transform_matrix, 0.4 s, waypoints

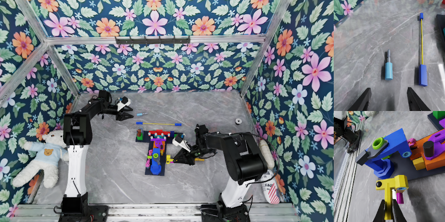R 224 -100 62, -18 86 -47, 85 -10 -51, 10. L 541 163 35, 16 -85 -49, -98 -19 0, 52. Camera -119 -67 883, 62 1 -78, 0 -100 -1
right matrix: 0.489 0.853 -0.183 0.224 0.493 -0.097 0.864 -0.100 0.719 -0.513 -0.468 0.062; gripper: 0.010
left matrix: 0.097 -0.982 0.163 0.541 -0.485 -0.190 -0.854 0.163 0.869 0.003 -0.494 0.035; gripper: 0.052

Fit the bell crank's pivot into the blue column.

right matrix: 0.467 0.864 -0.189 0.224 0.462 -0.056 0.885 -0.080 0.754 -0.501 -0.425 0.056; gripper: 0.000
left matrix: 0.097 -0.982 0.163 0.541 -0.495 -0.190 -0.848 0.163 0.863 0.002 -0.505 0.035
